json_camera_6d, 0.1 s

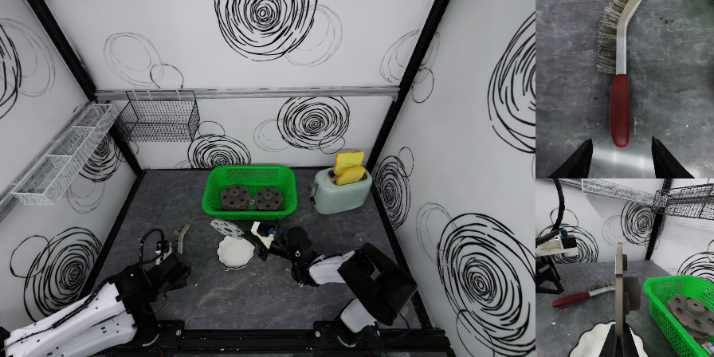R -73 183 780, -93 -25 26, 35 -77 53, 6. L -312 316 799, -10 17 98, 98 -16 13, 56. Camera 882, -1 -67 -74
{"right": {"position": [-0.073, 0.183, 0.780], "rotation": [-0.071, -0.584, -0.809, 0.351, -0.773, 0.528], "gripper": 0.006}, "left": {"position": [-0.312, 0.316, 0.799], "rotation": [-0.181, -0.972, 0.149, 0.978, -0.163, 0.126], "gripper": 0.056}}

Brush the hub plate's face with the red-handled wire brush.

{"right": {"position": [-0.067, 0.185, 0.782], "rotation": [0.117, -0.891, -0.438, 0.324, -0.383, 0.865], "gripper": 0.000}, "left": {"position": [-0.316, 0.317, 0.803], "rotation": [-0.201, -0.972, 0.125, 0.972, -0.183, 0.146], "gripper": 0.056}}
